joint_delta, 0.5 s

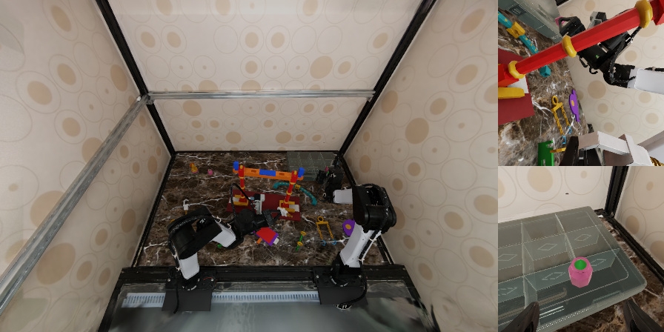R joints -3 109 48 35 16 7, 485 -389 97, 85 -34 -41, -37 -93 0, 71. L joints -53 101 29 67 10 -65, 230 -73 150, 41 -91 -10, -33 -25 91, 4. Camera -126 71 897, 65 -2 -76, -2 -100 0

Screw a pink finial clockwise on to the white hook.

R483536529516445484501 L500500500500500501496
